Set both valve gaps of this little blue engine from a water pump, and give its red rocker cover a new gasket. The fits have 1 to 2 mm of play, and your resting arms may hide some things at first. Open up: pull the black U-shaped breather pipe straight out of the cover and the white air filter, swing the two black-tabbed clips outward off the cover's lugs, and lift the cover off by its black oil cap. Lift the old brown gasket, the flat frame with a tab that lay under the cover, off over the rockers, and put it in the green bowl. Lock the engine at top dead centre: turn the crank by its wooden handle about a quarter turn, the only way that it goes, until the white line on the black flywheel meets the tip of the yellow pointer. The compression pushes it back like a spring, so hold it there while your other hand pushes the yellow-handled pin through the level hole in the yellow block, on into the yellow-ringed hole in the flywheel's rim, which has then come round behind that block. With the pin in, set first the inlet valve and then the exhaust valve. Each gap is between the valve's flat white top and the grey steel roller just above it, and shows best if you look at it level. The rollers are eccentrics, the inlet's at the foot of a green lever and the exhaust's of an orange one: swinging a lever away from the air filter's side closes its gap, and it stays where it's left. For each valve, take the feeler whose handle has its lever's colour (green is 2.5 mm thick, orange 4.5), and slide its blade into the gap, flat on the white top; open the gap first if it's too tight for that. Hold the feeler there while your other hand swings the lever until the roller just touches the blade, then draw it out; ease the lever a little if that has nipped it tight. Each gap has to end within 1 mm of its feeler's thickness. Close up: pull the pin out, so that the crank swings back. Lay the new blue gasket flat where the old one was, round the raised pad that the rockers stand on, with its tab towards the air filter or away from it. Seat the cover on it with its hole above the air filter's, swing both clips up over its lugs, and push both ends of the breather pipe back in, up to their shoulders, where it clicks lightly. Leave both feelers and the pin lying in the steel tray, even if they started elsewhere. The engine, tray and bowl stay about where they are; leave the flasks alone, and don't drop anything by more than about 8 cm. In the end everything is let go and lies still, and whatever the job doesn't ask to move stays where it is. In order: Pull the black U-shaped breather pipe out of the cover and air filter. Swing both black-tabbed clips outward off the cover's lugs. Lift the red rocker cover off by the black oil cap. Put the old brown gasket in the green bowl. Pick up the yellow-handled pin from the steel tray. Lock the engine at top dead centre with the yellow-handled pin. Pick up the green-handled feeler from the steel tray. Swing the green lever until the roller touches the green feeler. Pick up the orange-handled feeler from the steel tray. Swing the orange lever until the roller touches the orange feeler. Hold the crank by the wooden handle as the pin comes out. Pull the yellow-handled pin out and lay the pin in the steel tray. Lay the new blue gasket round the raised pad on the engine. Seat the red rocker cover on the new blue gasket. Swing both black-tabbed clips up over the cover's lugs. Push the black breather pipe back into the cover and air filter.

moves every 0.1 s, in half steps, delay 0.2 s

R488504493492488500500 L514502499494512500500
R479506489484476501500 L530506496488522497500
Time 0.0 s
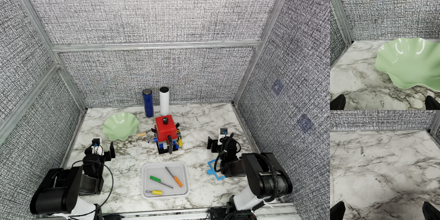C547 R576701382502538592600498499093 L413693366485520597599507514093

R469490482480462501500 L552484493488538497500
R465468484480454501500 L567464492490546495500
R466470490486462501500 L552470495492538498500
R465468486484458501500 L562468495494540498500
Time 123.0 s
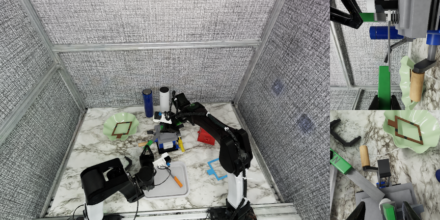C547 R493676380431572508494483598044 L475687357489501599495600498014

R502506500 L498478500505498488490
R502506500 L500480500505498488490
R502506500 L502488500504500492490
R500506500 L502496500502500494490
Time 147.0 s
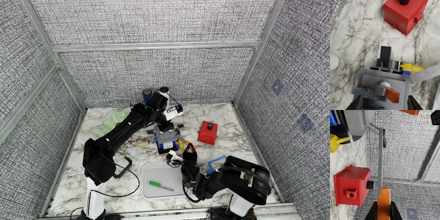C547 R532682360514502599494400503014 L507670382549580535540515409052

R500492502504500506490
R500492502504500508490
R500490502506500508490
R500490502506500508490
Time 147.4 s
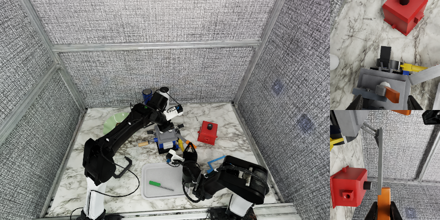C547 R532682360514501599494400502014 L507670382549580535540515409052

R500490502506500508490
R500488502506500508490
R498488502506500508490
R498492502504500506490
R498494502
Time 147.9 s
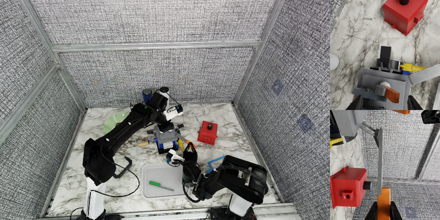C547 R532681360515500599496400501014 L507670382549580535540515409052

R498496502
hold
hold
hold
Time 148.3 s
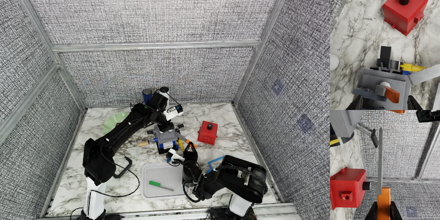C547 R532681360515500599497400500014 L507670382549580535540515409052

R494494502502500504490
R492490504501500510490
R485496509501498510490 L510504501504504492500
R483504513502498508490 L520506499509508484500
R481514517498498502490 L518514501509508486500
R479520521496500498490 L518512507509506488500
R483510515 L515502513508502492500
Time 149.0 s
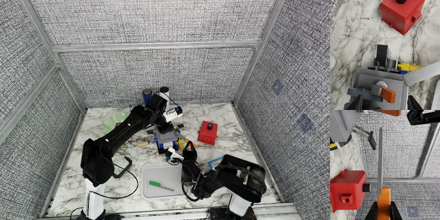C547 R531681362515500599499400500014 L507673380552579534538514409052

R483506511 L509502513506500496500
R488506507 L503504510504500500500
R487506509 L497510510502498502500
R487506509 L495516510
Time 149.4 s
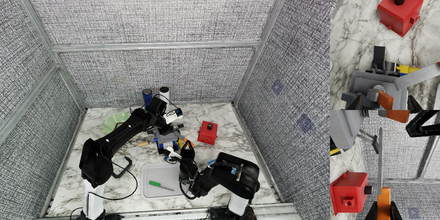C547 R529682364516500599499400500014 L508674381554577534538514409052

R487506509 L494522508502496506500
R490506505 L496520508502496506500
R490506507 L497512510
R489506511500498498490 L497506514
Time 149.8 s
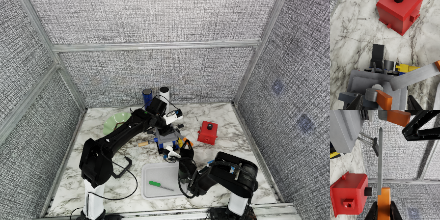C547 R528682365516500599499400500014 L508676380553578534538514409052

R489506509 L497506512
R490504507 L497506512
R492498504 L499506510
R492494504 L500506508
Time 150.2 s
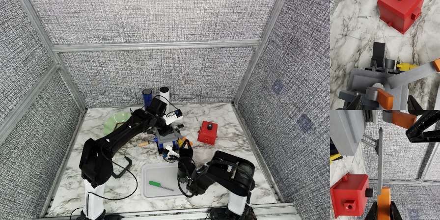C547 R528684366516500599497400501014 L507676381552578535539515409052

R492496502 L500506506
R492496502 L502508504
R494498502 L502508502
R496498502 L502508500
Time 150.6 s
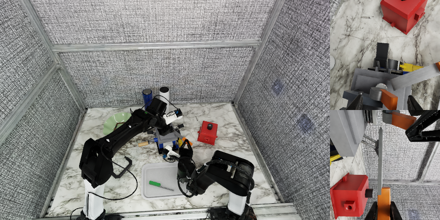C547 R527683366516500599498400500014 L507676382551578536539516410052

L502508500
L502508500
L502508500
L500506500
